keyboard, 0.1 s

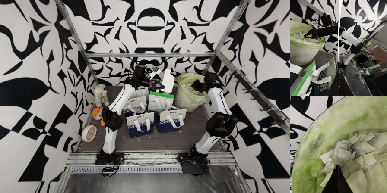R 416 621 621, -13 68 72, 80 50 -32, 0. L 123 488 475, 96 11 -27, -16 -58 -80, 0. Camera 893, 1 78 63, 100 -1 0

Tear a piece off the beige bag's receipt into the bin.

R> x1 L> x1
